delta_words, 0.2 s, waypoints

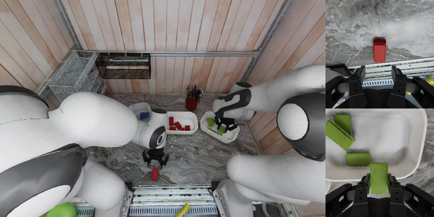R 371 766 462, -2 99 -13, 80 -7 -59, 29. L -39 781 243, -8 90 -43, 99 1 -16, 49. Camera 879, 0 77 63, 100 0 0

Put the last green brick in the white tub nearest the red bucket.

R right 39 down 11 away 9 tipaway 0 close 29 L down 18 near 11 tipaway 0 close 1
